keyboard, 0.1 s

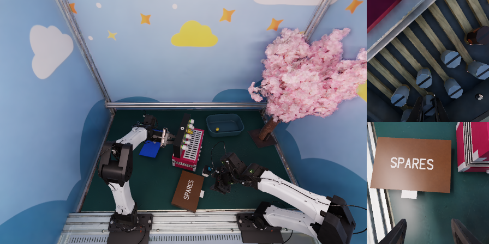R 154 792 285, -51 85 13, 27 1 96, 60. L -17 706 474, 98 15 -10, 17 -61 77, 16. Camera 903, 1 76 65, 100 -1 0

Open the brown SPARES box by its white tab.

R> a2 f1 s9 L> x7
